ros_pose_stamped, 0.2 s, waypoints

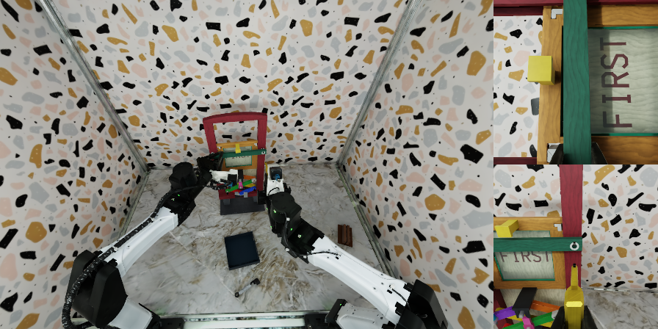R 377 -100 355, 100 9 -3, 9 -100 0, 12. L 475 69 361, 87 -50 0, 0 -1 -100, 19. Camera -43 -27 865, 68 0 -73, -2 -100 -2
right_pose: {position: {x: 0.3769, y: -0.0996, z: 0.3552}, orientation: {x: -0.718, y: -0.031, z: -0.694, w: 0.031}}
right_gripper: {position: 0.0121}
left_pose: {position: {x: 0.4753, y: 0.0694, z: 0.3607}, orientation: {x: -0.355, y: 0.609, z: -0.615, w: 0.352}}
left_gripper: {position: 0.0186}

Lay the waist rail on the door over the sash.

right_pose: {position: {x: 0.3766, y: -0.0996, z: 0.3551}, orientation: {x: -0.718, y: -0.031, z: -0.694, w: 0.031}}
right_gripper: {position: 0.0004}
left_pose: {position: {x: 0.4832, y: 0.0704, z: 0.3606}, orientation: {x: -0.350, y: 0.611, z: -0.615, w: 0.354}}
left_gripper: {position: 0.0046}
